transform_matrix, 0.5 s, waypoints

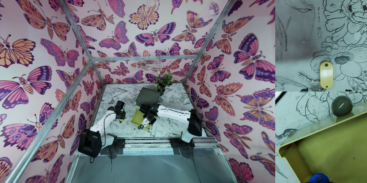R 152 -7 107, -4 12 -99, 69 72 6, 20. L 222 248 70, 22 -2 -97, -13 -99 -1, 36. Camera -113 69 877, 63 1 -77, -1 -100 -3
right matrix: -0.722 0.690 -0.040 0.152 0.682 0.721 0.123 -0.007 0.113 0.062 -0.992 0.107; gripper: 0.020
left matrix: 0.966 -0.130 0.223 0.222 -0.129 -0.991 -0.016 0.248 0.223 -0.013 -0.975 0.070; gripper: 0.036

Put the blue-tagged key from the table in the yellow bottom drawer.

right matrix: -0.899 0.367 -0.240 0.148 0.350 0.930 0.111 0.032 0.264 0.016 -0.964 0.046; gripper: 0.015
left matrix: 0.985 -0.117 0.126 0.202 -0.116 -0.993 -0.009 0.250 0.126 -0.006 -0.992 0.062; gripper: 0.037
